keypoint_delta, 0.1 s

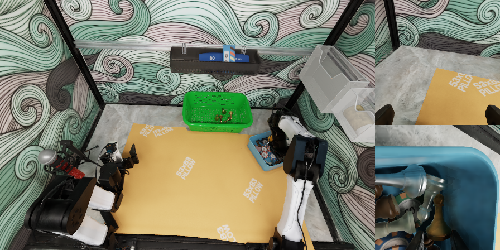R 466 785 423, 34 88 -33, 23 -42 -88, 29. L -283 694 427, -10 12 99, 99 -8 11, 94. Camera 814, 1 78 63, 100 -1 0

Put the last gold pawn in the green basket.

R503507499495502504497499495 L500500500500499500500499500
